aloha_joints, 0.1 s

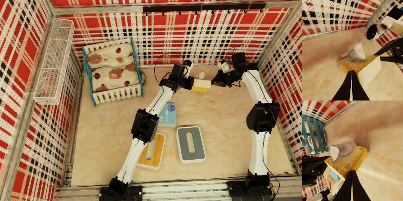R joints 2 138 133 -67 -34 15, 535 -201 130, 26 56 -78, -6 -80 -60, 0. L joints -30 147 135 -25 23 -13, 553 -91 128, 44 -71 -55, -59 -69 42, 0. Camera -144 172 1107, 51 -2 -86, -5 -100 0
[-0.521, 2.570, 2.354, -0.432, 0.396, -0.230, 0.00, 0.030, 2.402, 2.320, -1.165, -0.591, 0.254, 0.00]

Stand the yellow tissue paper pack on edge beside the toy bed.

[-0.533, 2.567, 2.377, -0.452, 0.378, -0.240, 0.00, 0.046, 2.406, 2.356, -1.185, -0.583, 0.273, 0.00]
